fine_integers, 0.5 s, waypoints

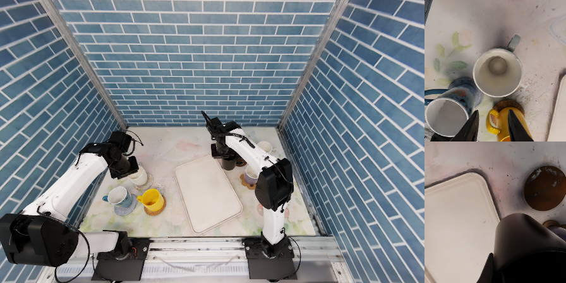R 375 -115 163, 21 -2 -98, 8 -100 3, 6. L 280 312 173, 20 15 -97, 47 -88 -3, 34. Camera -56 -60 801, 64 -1 -77, -1 -100 1
37480,-11513,16306,30976,1340,3244,631,27964,31234,17295,-29396,-7225,-3585,3402

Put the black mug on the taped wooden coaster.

46214,-19981,12306,31257,2122,3997,0,26958,30442,15895,-31130,5096,-1400,3526
